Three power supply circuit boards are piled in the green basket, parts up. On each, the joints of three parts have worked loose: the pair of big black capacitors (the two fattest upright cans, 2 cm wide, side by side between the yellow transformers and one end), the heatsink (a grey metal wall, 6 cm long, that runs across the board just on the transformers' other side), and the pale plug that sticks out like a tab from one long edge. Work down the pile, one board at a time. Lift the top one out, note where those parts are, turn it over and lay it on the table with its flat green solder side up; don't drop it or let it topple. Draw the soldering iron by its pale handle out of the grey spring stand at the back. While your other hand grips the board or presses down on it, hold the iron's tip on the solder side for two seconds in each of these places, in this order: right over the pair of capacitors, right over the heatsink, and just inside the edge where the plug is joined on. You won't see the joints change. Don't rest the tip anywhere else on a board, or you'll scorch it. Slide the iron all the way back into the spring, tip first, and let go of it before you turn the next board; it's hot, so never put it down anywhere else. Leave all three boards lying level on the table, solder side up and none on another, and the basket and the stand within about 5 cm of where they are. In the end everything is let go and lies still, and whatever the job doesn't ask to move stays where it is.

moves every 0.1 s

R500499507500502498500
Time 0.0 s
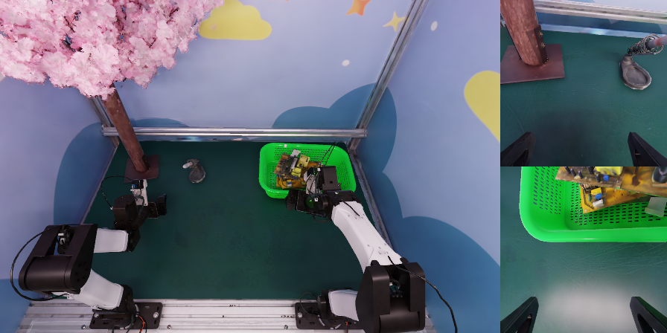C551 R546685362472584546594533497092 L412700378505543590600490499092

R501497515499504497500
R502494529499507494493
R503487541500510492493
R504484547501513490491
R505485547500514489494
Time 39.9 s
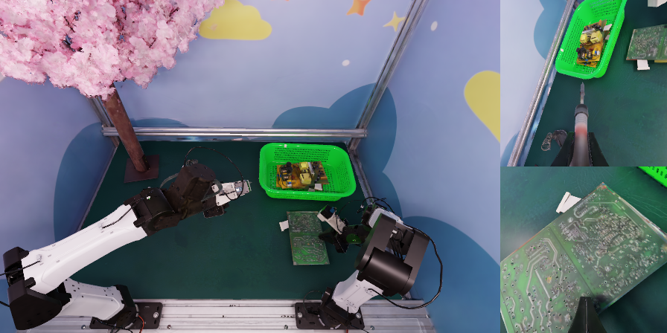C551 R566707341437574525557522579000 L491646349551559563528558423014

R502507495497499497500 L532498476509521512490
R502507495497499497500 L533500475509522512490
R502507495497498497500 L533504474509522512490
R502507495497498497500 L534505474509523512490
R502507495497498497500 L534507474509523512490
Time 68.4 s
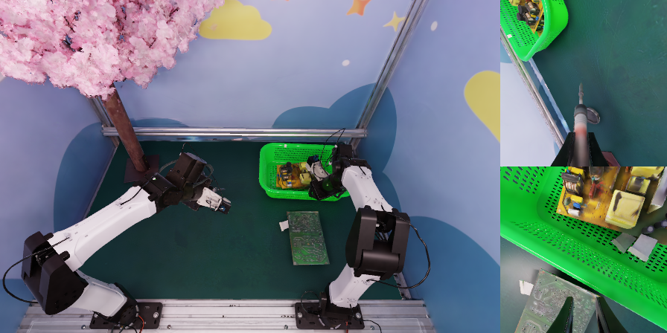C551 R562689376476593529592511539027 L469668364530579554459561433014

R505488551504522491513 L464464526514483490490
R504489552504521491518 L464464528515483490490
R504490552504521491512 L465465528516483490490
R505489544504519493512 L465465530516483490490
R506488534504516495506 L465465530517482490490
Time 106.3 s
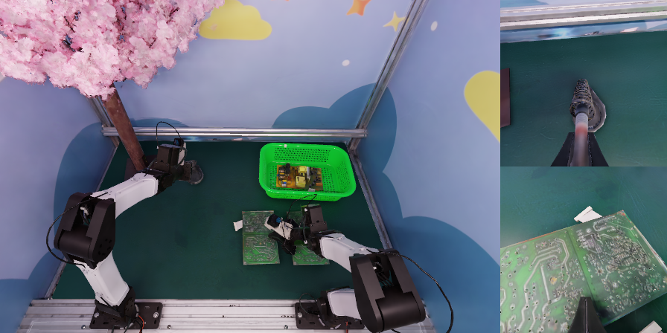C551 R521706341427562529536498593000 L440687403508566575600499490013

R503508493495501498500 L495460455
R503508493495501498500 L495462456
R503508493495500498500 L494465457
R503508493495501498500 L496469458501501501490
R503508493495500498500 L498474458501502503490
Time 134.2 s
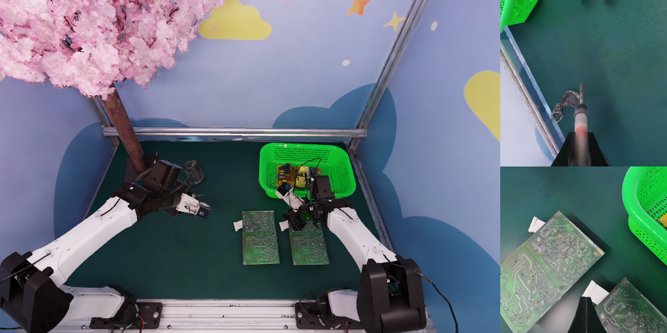C551 R534691355452580535570511571000 L451674362523580555465559428013

R521472548499525497500 L474461542518478491490
R522474548499526496514 L473462543518478491490
R522475548500526496508 L472463544517478492490
R522477548500526496514 L477465547518481492490
R522478549500526496507 L483466549518484492490
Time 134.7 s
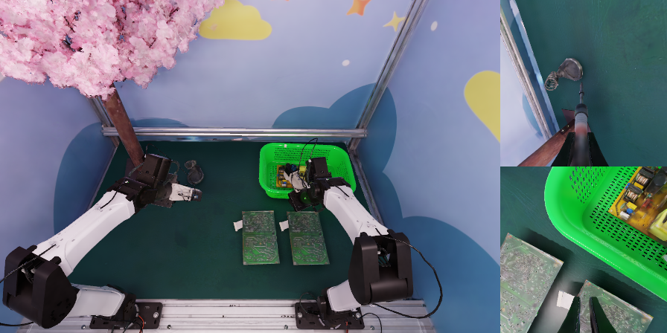C551 R542689369471588537589510545014 L439675372507579561485562423013

R523480549500526496516 L493468545518490492490
R523481549500526496511 L501469542518494493490
R523483548501526496517 L506465534518497493490
R522485545501525496511 L507461528518499493490
R517484536503520497506 L506458525518499493490
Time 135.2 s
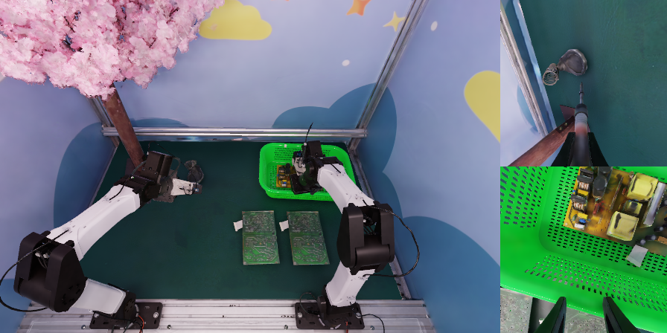C551 R550691382490594534598504517038 L436678377503578562490562422013

R515484532503517498511 L506458523518499493490
R514483529504515498511 L506459522517499494490
R513483531505514499506 L505459521517499494490
R511484528505512499500 L505462519515500494490
R509483526506510500500 L504468515513500495490
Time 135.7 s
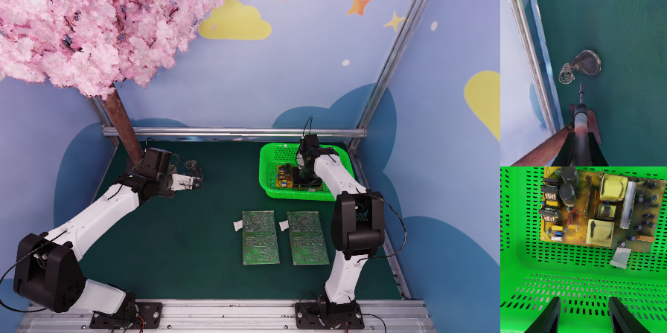C551 R554692388500596529600500501049 L437672381505573569493569428013

R506481522507507500500 L503477510509500496490
R506481522507506500505 L503487506506500498490
R506481523507506500505 L502495503
R506482525507507501500
R507483525507507500500
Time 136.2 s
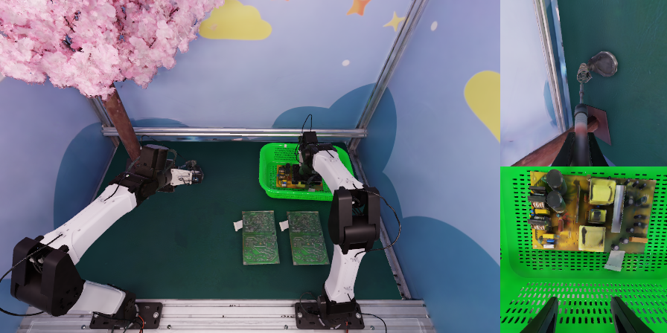C551 R556693390504596527600497495054 L438667384507567574495574433013

R506483522507506501500 L501502498
R504482520508504501500 L501502498
R503481518508503501500 L500502498
R502480518509502501500 L500502499
R502480518509502501500 L500502499
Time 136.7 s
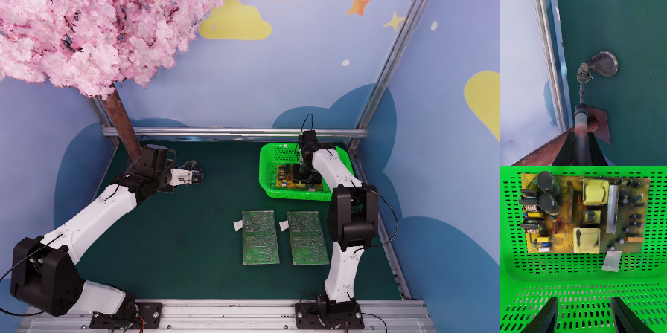C551 R557693391506596526600496492054 L438667384507567574495574433013

R501481519509501502500 L500502499
R501483517508501502500 L500502499
R500488512506501501500 L499502499
R499494507504500501500 L500502499
R498497503 L500502499
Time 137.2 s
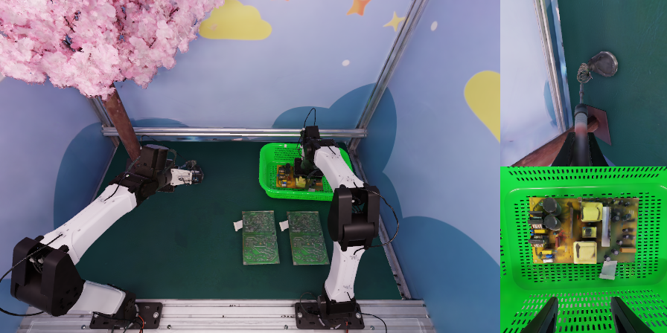C551 R558689396505594532599498490054 L438667384507567574495574433013

R498498502 L500502499
R498498500 L499502499
R498499499 L499502499
R499499499 L500502499
R499499499 L500502499
R499499498 L500502499
L499502499
L499502499
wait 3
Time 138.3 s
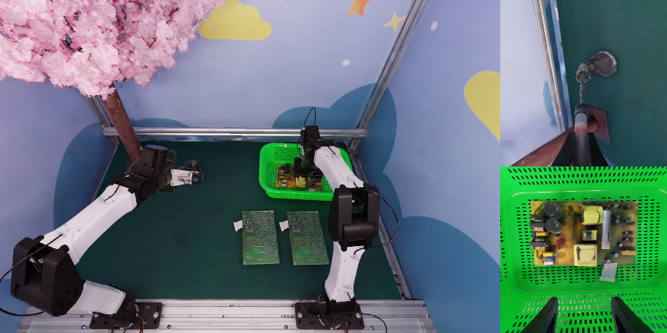C551 R558689396505594533599498490054 L438668384507567574495574433013

hold
hold
hold
hold
hold
hold
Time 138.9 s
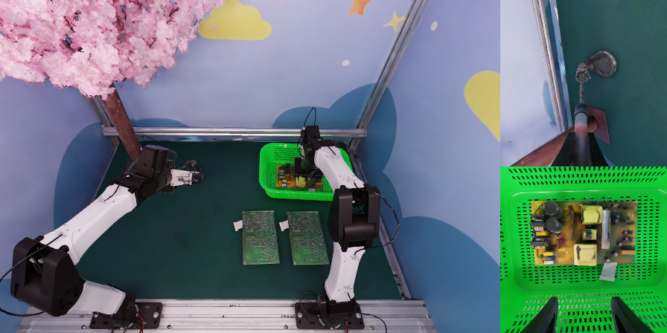C551 R558689396505594533599498490054 L438668383507568573495574433013

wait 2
R500502500 L499501502500501500490
R500502501 L498502504500502500490
R500505502 L496505507500503500490
R500507503 L495507510499504500490
R501512505 L498508511500504500490
R501515506501500501500 L502509512500504500490
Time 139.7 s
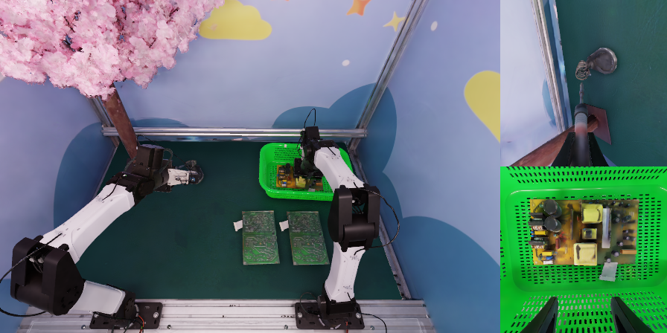C551 R558690396505594533599498490054 L435668385507568573494574433013

R501518508 L505510512500503500490
R501520509 L504511512
R502519510 L503511512
R503522510501500501500 L503510512
R503526510 L502510513
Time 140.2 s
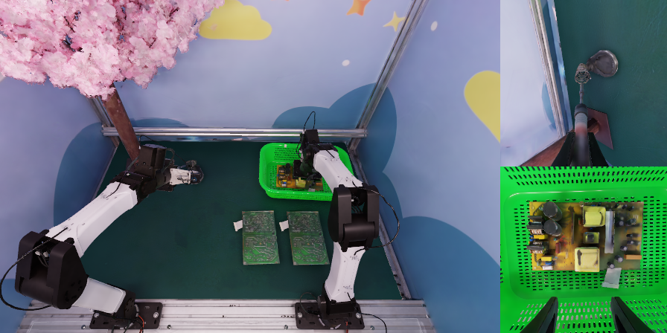C551 R557693397504593536599499490054 L436671387508568573493573432013

R504528510 L502510513
R503529511 L502510513
R503529510499499501500 L503509513
R503529509 L503511515
R503529509 L503512517
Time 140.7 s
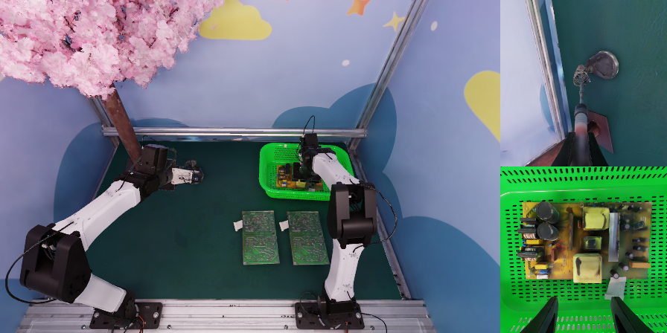C551 R558699399504593537600500490054 L437674389508568573493573432013

R503529510 L504516521
R503529510 L504517525
R503529509 L504520530
R503529509 L504521533
R503525506 L503516525
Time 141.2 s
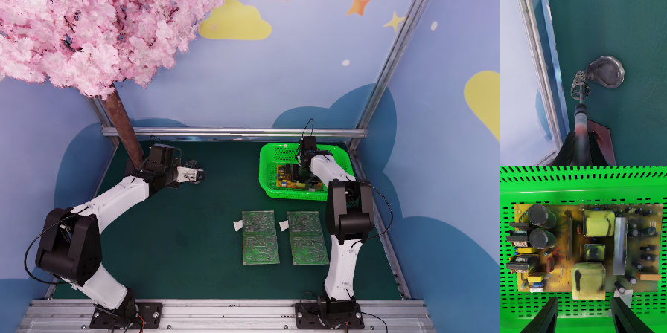C551 R558704402503593537600500491054 L438681397509568573493573432013

R503524506 L502515523
R503523506 L502514522
R503524506 L502515523
R503523505 L502512520
R503521504 L501510517
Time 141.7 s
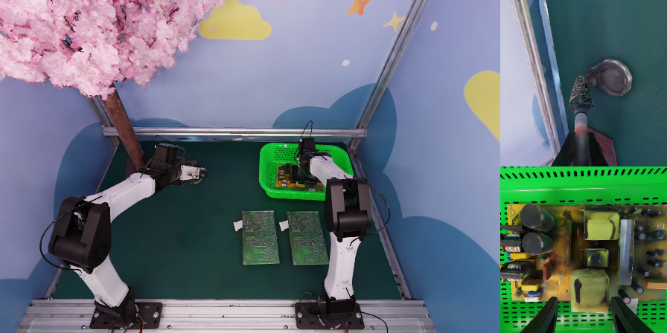C551 R558707403503593537600500491054 L439686402508568573493573432013

R503519504 L501509516
R503519503 L501510516
R503520503 L501509516
R503520502 L502509516
R503520502 L502509516
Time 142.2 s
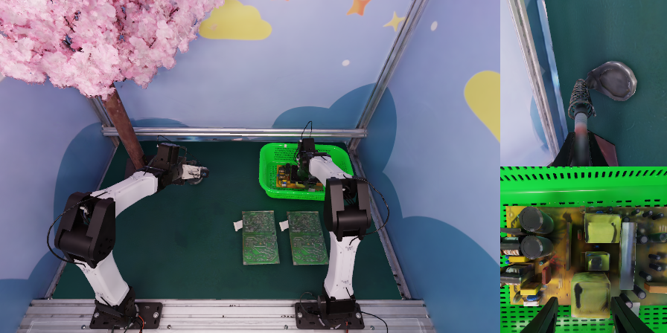C551 R558708404503593538600500491054 L439688405508568573493573432013

R503520502 L501508514
R503519502 L501506512
R503519501 L500504510
R503517501 L501504509
R503517501 L501504509
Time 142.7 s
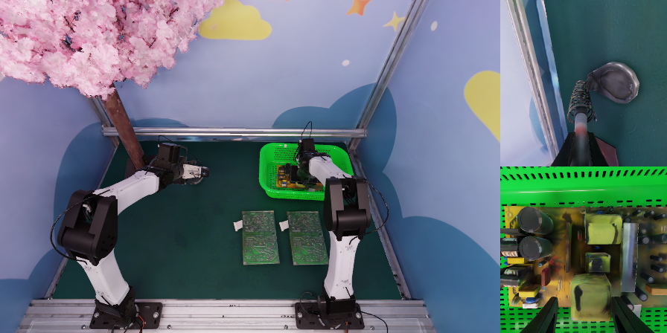C551 R558709404503593538600500491054 L439689406508568573493573432013

R503517501 L501504509
R503515501 L501503507
R502508501 L500500505
L500500502
R500497502
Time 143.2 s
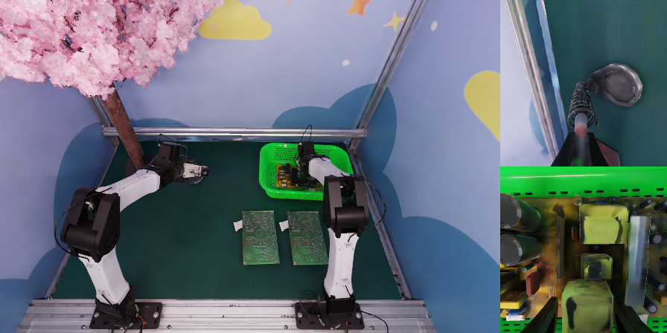C551 R559713404503594535600500491054 L439690408509568573493573432013

R499497502
R500497501
R500498501
R500498501
R500498501
R500498501
R500498501
R500498501
R500498501501500500460 L500500500500500500524
R500498501501500500460 L500500500500500500524
R499498501501500500465 L500500500500500500518
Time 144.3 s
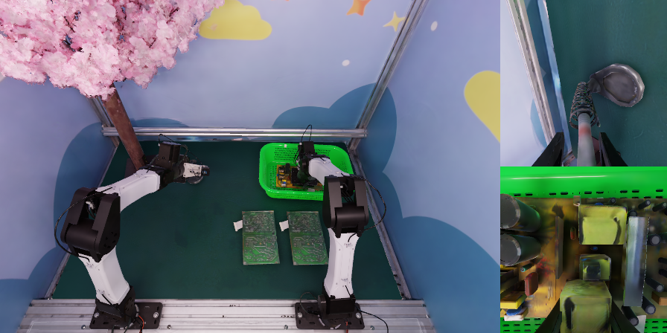C551 R559713404503594535600500491037 L440690409509567573493574433036

R499498501501500500464
R499498501501500500464 L500502499
R499498501 L500502499
R500493501 L499494490
R500488501 L498486482
R500472500 L496477471
R500456500 L495467461
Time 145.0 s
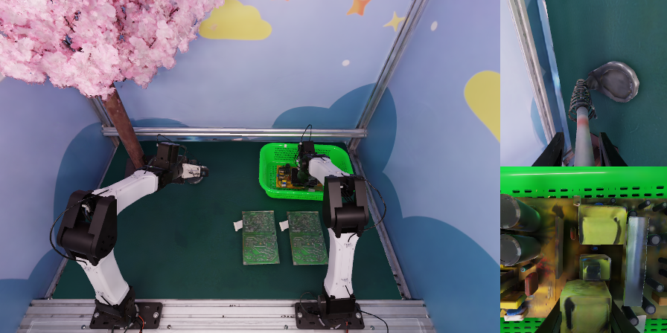C551 R559713403503594533600500491037 L439687405509568573493574433036

R501442502 L496467462
R501431504504501500490 L497474466
R501433503505501500490 L497486471
R501435499504501500490 L499498477495489488500
R501438494503501500490 L499502483493477475500
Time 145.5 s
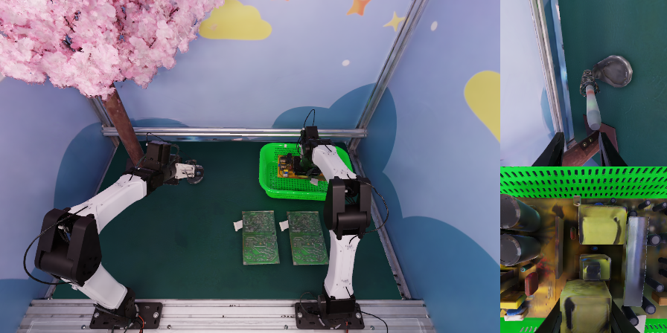C551 R559696405503594533600500491037 L437677397510566574500575433036

R501448493 L500502487494475473500
R497449488502502502490 L500501489493466462500
R492449484503504503490 L500499490493458453500
R485452477503506504490 L500499490492450444500
R479456473504508505490 L500499491492446440500
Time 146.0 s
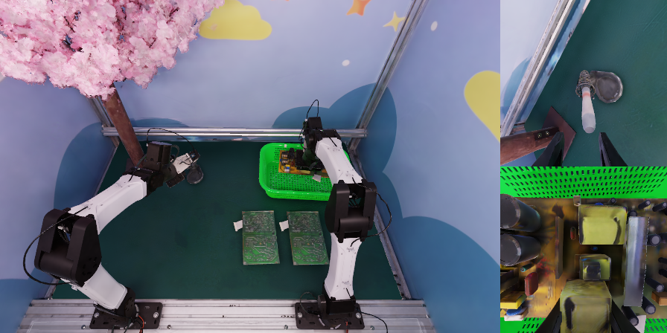C551 R558684400503595532599501487037 L438678396510567573562554443036

R473462468504509506490 L500499491492447441500
R471472465503510507490 L500499491492448442500
R474480465502510507490 L507489482493463454500
R477484469502511507490 L514479472495477465500
R482484476502510506490 L517474469498488475500
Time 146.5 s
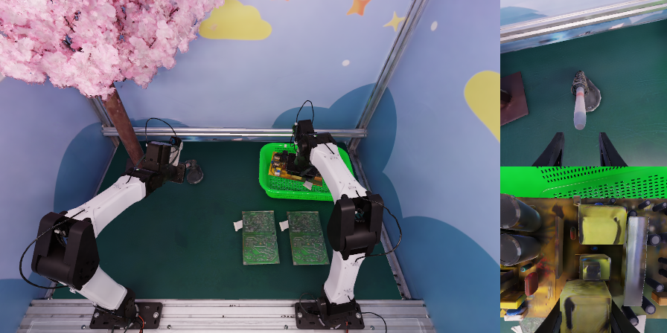C551 R547678388499595531597508479037 L440675393513567574598502481036

R483483479503509506490 L520471465499494479500
R483483480504509505490 L520474464498496481500
R482484477503509505490 L520477461496497482500
R487484485504507504490 L514486470496498487500
R488484485504507504490 L514487469497498487500
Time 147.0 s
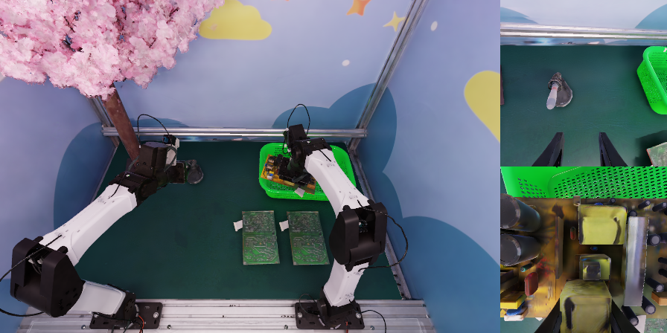C551 R539675380496595531595513472037 L448663384525561575597480484036

R487485481503508504490 L516488466496498486500
R486486479503508504490 L519486463497499485500
R482484476503508505490 L521481461498499483500
R481484474503509505490 L520482461498498482500
R486485477503509504490 L517488466497498484500
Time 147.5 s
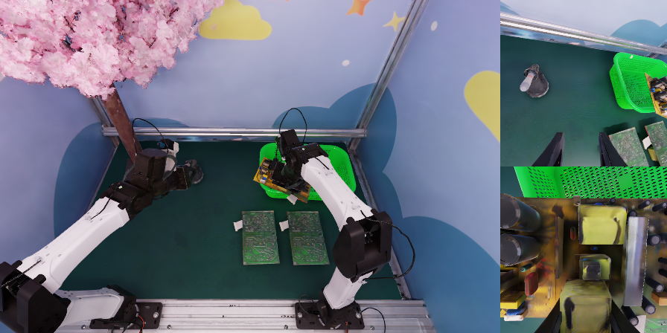C551 R532673372492595531592519465037 L457655372537555575591462484036

R485486476503510504490 L518491466497497483500
R485486474503511504490 L519492464497497482500
R489488479502510503490 L515494470498497485500
R487487476502511504490 L515491471499497483500
R486487475503512504490 L516490471500495481500
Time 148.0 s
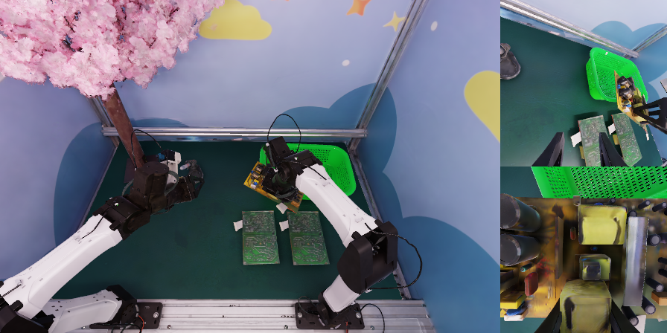C551 R524671363489594531587524458037 L466652359548550572581444484036

R483487469502513505490 L518495466500495479500
R480485466502513505490 L521495464501495478500
R481485468503514505490 L518498468501494477500
R483487469502515505490 L517500472501493477500
R484488469502516505490 L516504474501492477500
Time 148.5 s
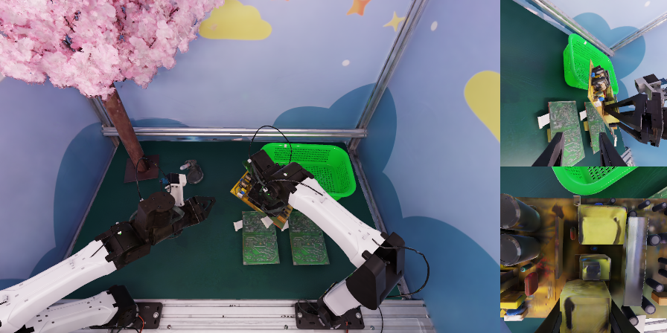C551 R512667349484594531581531449037 L477654344560539570565426485036

R487488473502516504490 L515503477502492478500
R494490482503514502490 L507499486502492482500
R498491486503513502490 L504496491503491483500
R499490489504511501490 L502494492503492484500
R499489489505510501490 L502497490502493486500
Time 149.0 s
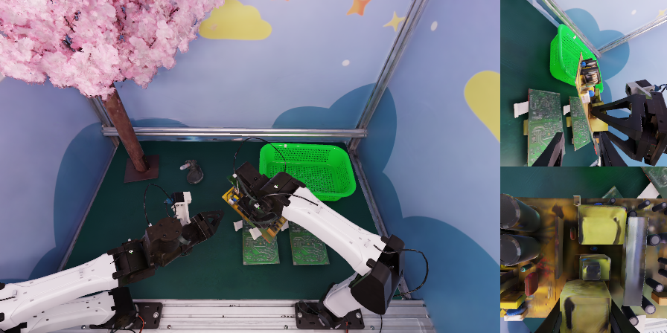C551 R505666340483594531573533440037 L484658336564528572552416487036

R499489490505508501490 L501498491502494488500
R501488493505508501490 L499496494502494489500
R503488496505507501490 L498498495502495491500
R504488497505507500490 L498500495501495492500
R503488497505506500490 L498502495501496494500
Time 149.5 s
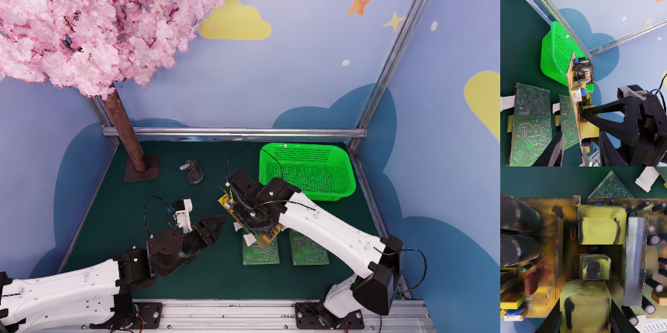C551 R502666335483594531569534436037 L486657332565521573543411487036

R502487497506505500490 L499503495501496494500
R502486499506505500490 L498504496501496495500
R504486502506504500490 L497504498500496497500
R506486504506504500490 L495503500500496498500
R507487505507503500490 L494502501500497499500
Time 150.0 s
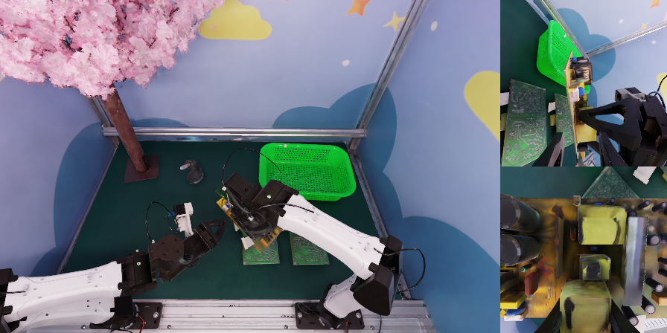C551 R501666333483594531568534435037 L487658331565518574539409488036

R507487505507503499490 L495502500
R506487505507503499490 L495503500
R505489505506502500490 L495503500
R504492504504502500490 L495503499
R503496502 L496502499
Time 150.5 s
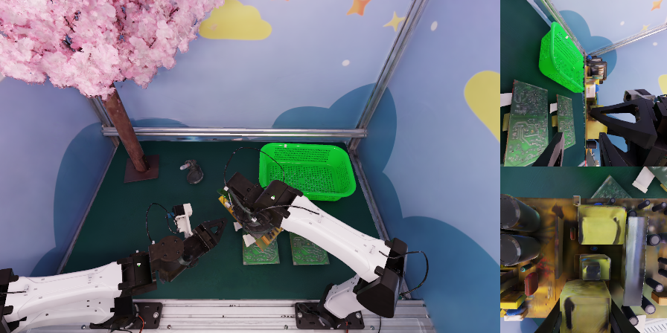C551 R502663335484592536566537435037 L486659331564518575540409488036

R501499501 L498499499
hold
hold
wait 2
L503500504
L506501508
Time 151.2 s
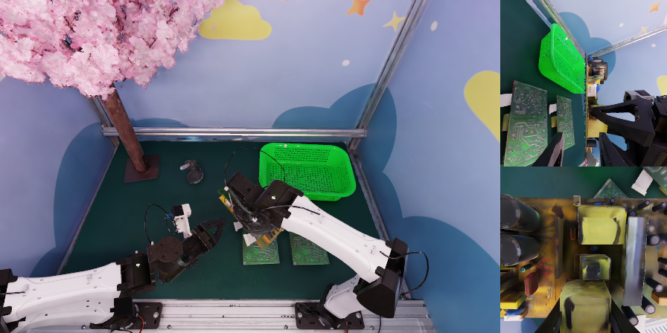C551 R503662335484592537566538435037 L486658331563517576539409488036

L513501515
L518501519
L517496516
L517489514503503497500
L516487513503503497500
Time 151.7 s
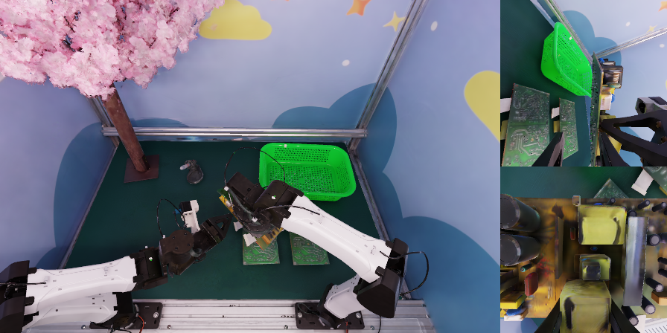C551 R503662335484592537566538435037 L490662337562520576541409490036

L516490514503502498500
L515491512503502499500
L511490508503502499500
L510490508502502499500
L510491508502502499500
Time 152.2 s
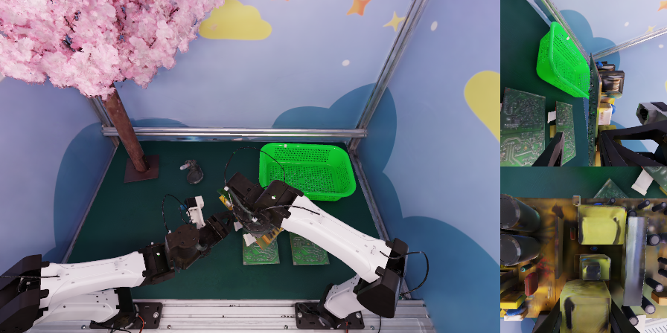C551 R503662335484592537566538435037 L493661340563519576540409489036

L511493510
L511495510
L510494509
L509492507502502500464
L507491505502502499464
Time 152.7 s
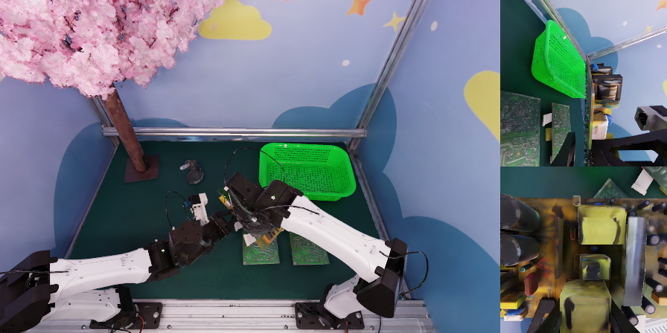C551 R503663335484592537566537435037 L496660341564517575538408488008

L504495504502501501486
L502501504
L502501504
L502501505
L502500504
L501500504
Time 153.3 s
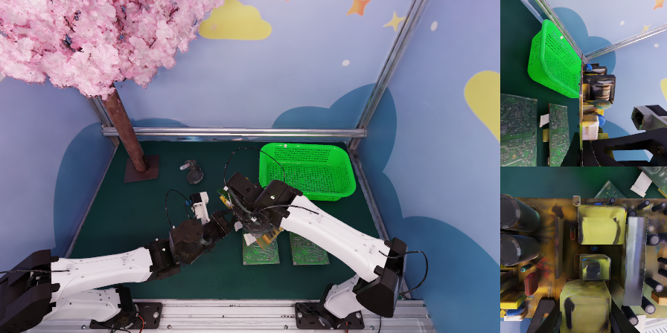C551 R503663335485592537566537434037 L496660342564516575538408487002

R498499499 L501501503
R498499498 L500501502
R498499498
R497500497
R498500498
R498500498
R498500498
R498500498
R498500498
R498500498
R498500498
R498500498499498501518
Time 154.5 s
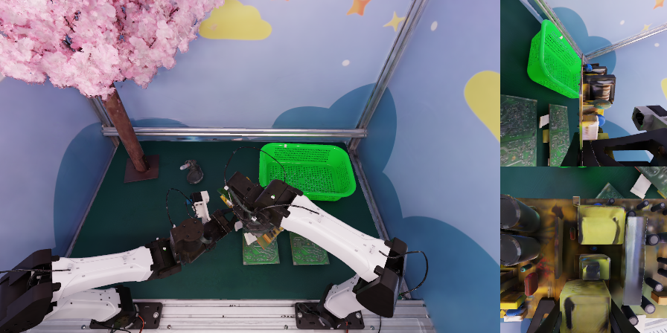C551 R503663336486591538565537434037 L497660342565516575538409487002

R498500498499498501518
R498500498499498501516
R506502503501502497500 L501489499500500494499
R509504506502504496500 L504478497502501489499
R509504506502504496500 L505475497502501488499
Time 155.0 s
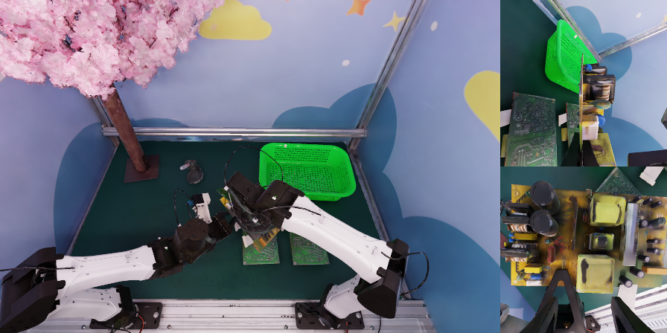C551 R500662333479591535567539437054 L495666343561525575549413490002

R511496502502504496500 L505476497502501488499
R511488497501503496500 L504477498502501489499
R511473493504503498500 L503480499503501491499
R511463491506503500500 L503486499502501494499
R512470491506503500500 L502493499501501497499
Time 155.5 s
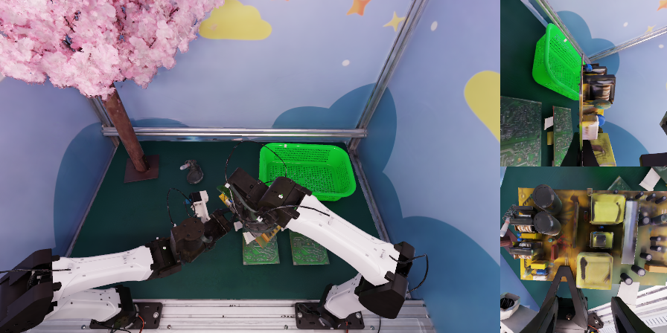C551 R501652332478589540566544439054 L496661343563518576540409488002

R512471496510502501500 L502499499508503509499
R511471502514501502500 L501501499515505519499
R506473508517496502500 L501501499527508534499
R503474514518491501500 L501501499536510545499
R499482521517485499500 L501502500545511555499
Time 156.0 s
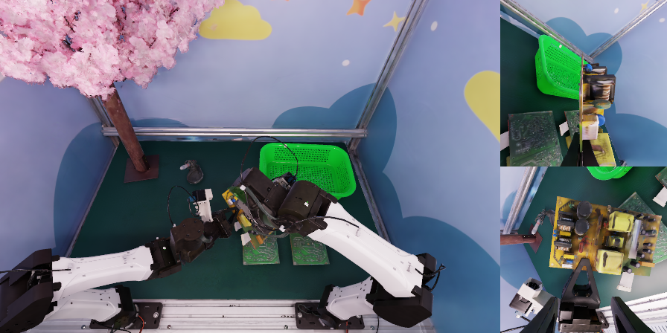C551 R503640333470580553566557451054 L496660343563517575561429465002

R495493524515481495500 L500501500550512560499
R493502527513478493500 L500502500552513564499
R489504526512474493500 L500502500554513566499
R487502524512472494500 L500503500550512562499
R486500522513470494500 L500503500547511558499
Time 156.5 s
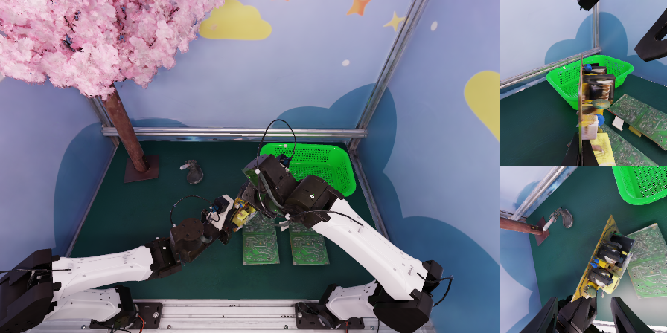C551 R503640343463574556579557477054 L495661343564517575574513434002

R485499521513469495500 L496508503536510544499
R484500521512469495500 L492513507527509533499
R484503522512469495500 L485522512522509527499
R482506522512469494500 L479529517520509525499
R482510523511469494500 L478532518520511525499
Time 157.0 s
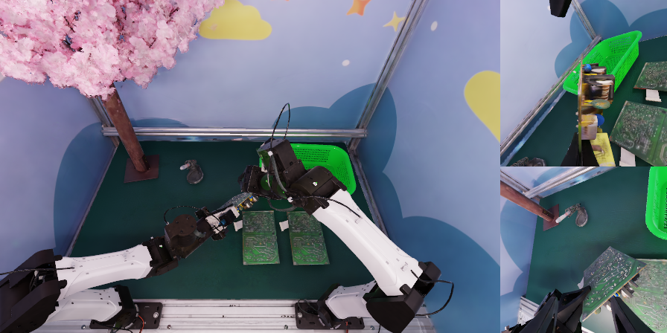C551 R502639352451570552585551512054 L489665349565517574555557439002

R482512523511469494500 L481531517521513524499
R483512523511469495500 L484531515521515523499
R483511522512469496500 L485532514520516523499
R483509522513469497492 L485532513520516523499
R483507523514469497492 L485530512521516523499
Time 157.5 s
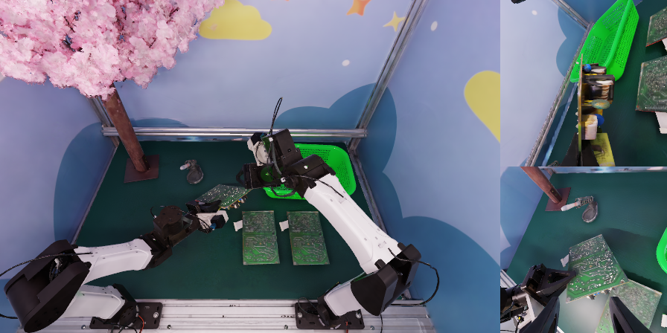C551 R499645361442570542580541543049 L479676358568518571531580450002

R484508523514469498489 L486530511521517522499
R485510523514469498493 L485531511521517522499
R486514523513469498489 L484532511520517522499
R486516522513469498492 L484532510520517523499
R487519521512469498489 L486533508519517522499
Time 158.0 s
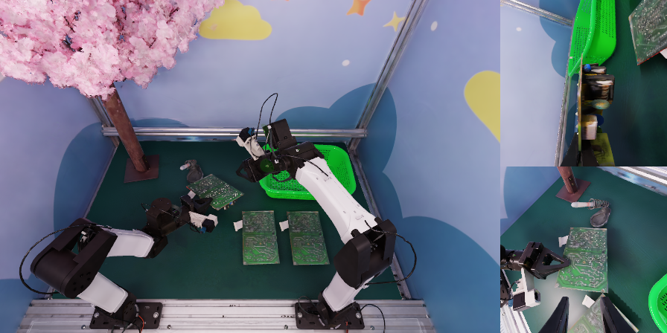C551 R496651371434569531563527573031 L470686367573521565504594466002

R488522519511469497492 L488533508518516520499
R489524518511469497489 L492534507516515517499
R490526517510469497493 L494535505514513514499
R492527516509470496489 L498536501510510510499
R493526514508472497492 L500535498507508506499
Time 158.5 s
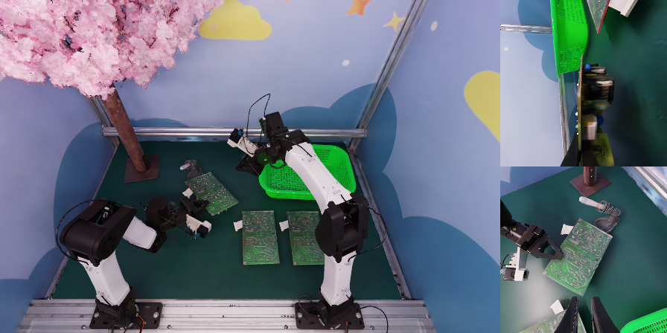C551 R492659382431570519536510593013 L465699371576524560484597480002

R495521507504478498500 L502526496505506504499
R497520503502481499500 L501514497504505503499
R497518502501483499500 L500505498503504502499
R497517503500484500500 L500505497502504502499
R497518502499486500500 L499509496500503502499
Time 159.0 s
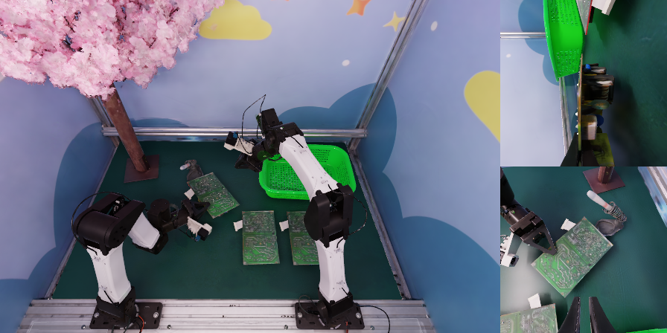C551 R491663386432572511516499599011 L466701371577522559483598486002

R498518499497489500500 L499511495498503502499
R499517498497490500489 L499512495498502502499
R498515499497491501489 L499513495497502502499
R498515501496491501500 L499511496497501502499
R498516500495492501500 L499507497
